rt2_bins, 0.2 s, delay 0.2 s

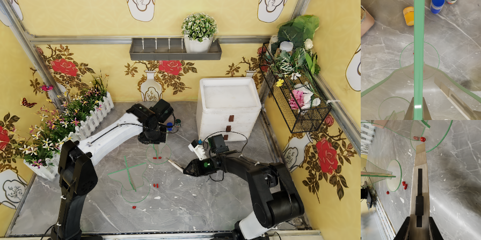R 264 -116 78, 10 74 -66, 37 -64 -67, 25. L 372 20 156, 30 -1 -95, -7 -100 -1, 5. Camera -138 -71 894, 64 -2 -76, -2 -100 1

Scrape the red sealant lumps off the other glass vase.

0 131 131 125 127 130 129 255 128 128 130 128 127 128 255
